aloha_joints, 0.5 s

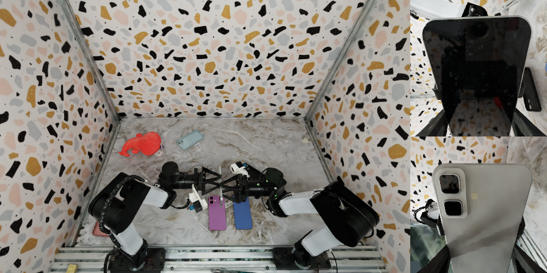R joints 32 89 21 67 -58 90, 200 -12 182, 0 100 -2, -2 -2 -100, 71. L joints -29 96 27 68 61 91, 232 7 181, -1 -100 0, 0 0 -100, 71. Camera -136 61 893, 64 -1 -77, -1 -100 1
[-0.511, 1.682, 0.475, 1.194, 1.065, 1.590, 0.76, 0.556, 1.559, 0.364, 1.165, -1.020, 1.566, 0.76]

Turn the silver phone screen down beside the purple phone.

[-0.511, 1.682, 0.475, 1.194, 1.065, 1.591, 1.00, 0.552, 1.558, 0.364, 1.163, -1.024, 1.566, 0.67]
